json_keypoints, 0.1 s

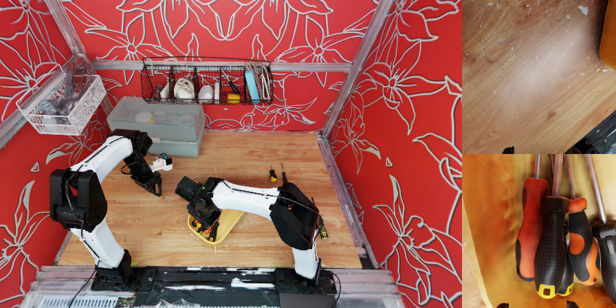R 195 58 84, 15 21 -97, -57 -78 -25, 37. L 272 234 135, -21 -27 -94, -55 -76 34, 35. Camera -158 -47 850, 66 0 -75, 1 -100 1
{"right": {"points": [177.1, 33.4, 200.1, 211.0, 80.4, 91.3, 178.5, 36.1, 76.8]}, "left": {"points": [297.9, 266.1, 247.4, 257.2, 212.7, 144.2, 287.5, 254.6, 125.3]}}

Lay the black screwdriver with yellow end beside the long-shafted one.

{"right": {"points": [177.5, 37.8, 170.2, 208.9, 81.5, 59.3, 176.8, 36.9, 47.0]}, "left": {"points": [297.8, 266.1, 247.3, 257.0, 212.8, 144.1, 287.2, 254.6, 125.2]}}
